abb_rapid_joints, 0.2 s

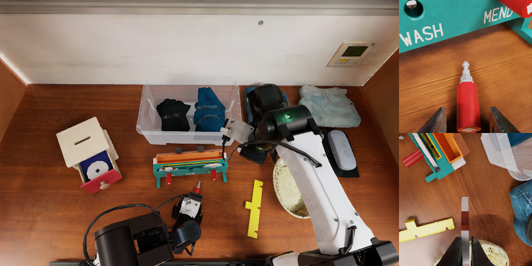R joints 14 93 96 -80 -1 -52, 325 -161 238, 22 8 -97, 90 -40 17, 6. L joints -68 115 17 65 -43 -22, 230 -4 15, 86 -30 -42, -33 -94 -2, 34. Camera 60 -15 820, 47 -1 -88, 0 -100 1
T_ROB_R: MoveAbsJ [14.4,92.9,96.2,-79.5,-0.7,-52.1], vmax, fine, tool0;
T_ROB_R: g_MoveTo 5.7;
T_ROB_L: MoveAbsJ [-67.7,114.7,17.3,64.9,-42.6,-22.5], vmax, fine, tool0;
T_ROB_L: g_MoveTo 34.2;

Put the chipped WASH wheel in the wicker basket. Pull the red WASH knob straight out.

T_ROB_R: MoveAbsJ [7.2,84.7,81.4,-73.0,14.2,-42.4], vmax, fine, tool0;
T_ROB_R: g_MoveTo 0.0;
T_ROB_L: MoveAbsJ [-68.3,99.3,17.5,52.6,-43.1,-23.2], vmax, fine, tool0;
T_ROB_L: g_MoveTo 34.7;
